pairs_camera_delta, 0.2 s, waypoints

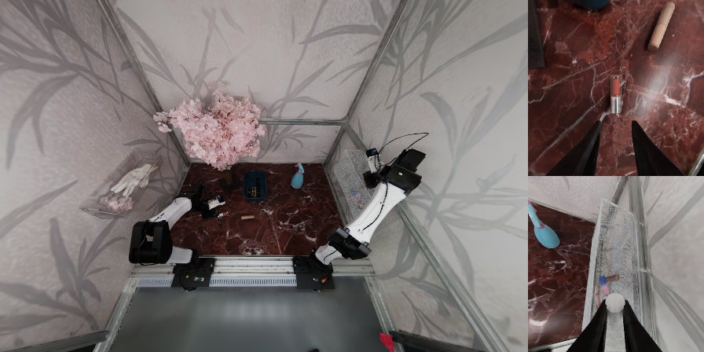R 472 2 647, 30 -6 95, 91 -28 -30, 21. L -291 216 882, 36 44 82, 45 69 -56, 40. Camera 899, 2 -64 -77

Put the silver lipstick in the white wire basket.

R: position x=+12 y=+7 z=+8 rotation rx=-1.0 ry=-2.0 rz=+2.9 grip=-7 | L: rotation rx=+0.1 ry=+0.0 rz=+0.0
